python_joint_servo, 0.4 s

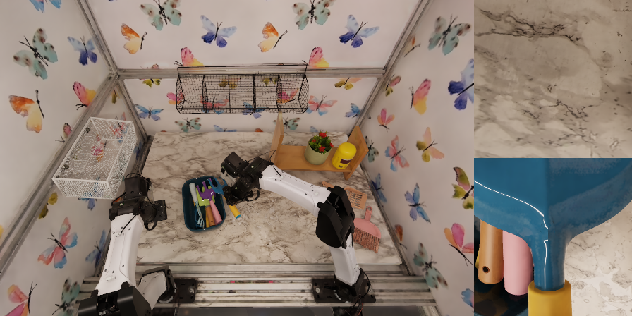R joints 51 119 107 -60 -11 24, 278 82 136, 4 37 -93, 46 -83 -31, 20. L joints 14 61 48 -54 1 0, 227 357 141, 37 9 -92, 23 -97 0, 59. Camera -108 55 894, 62 0 -79, 0 -100 -1
right.servo_j([0.888, 2.084, 1.873, -1.039, -0.187, 0.422])
right.gripper.move(0.020)
left.servo_j([0.243, 1.066, 0.845, -0.951, 0.018, 0.000])
left.gripper.move(0.059)

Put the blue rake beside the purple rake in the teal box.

right.servo_j([0.995, 2.376, 2.271, -1.024, -0.204, 0.717])
right.gripper.move(0.000)
left.gripper.move(0.060)
